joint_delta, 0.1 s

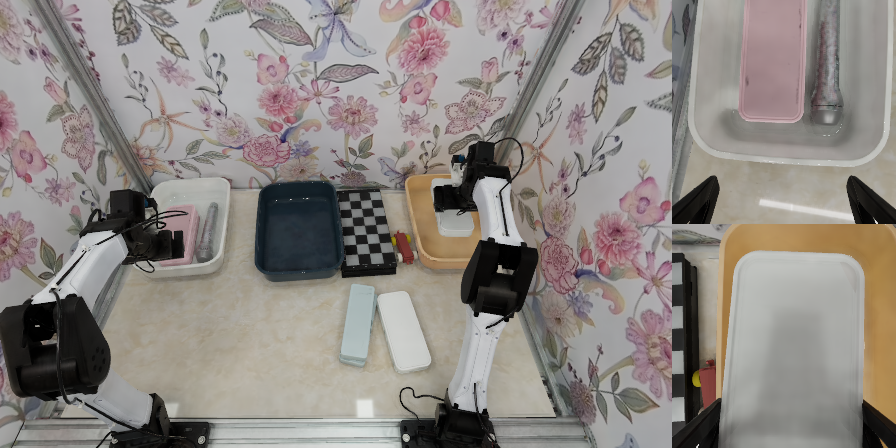R joints -11 129 125 -57 -5 -11, 540 -393 163, 49 0 -87, 2 -100 1, 90. L joints 9 93 73 -42 0 0, 394 369 151, 47 8 -88, 16 -99 0, 92. Camera -138 -58 888, 64 -1 -77, -1 -100 1

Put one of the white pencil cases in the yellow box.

R495550488550490497459 L500500500500500500501
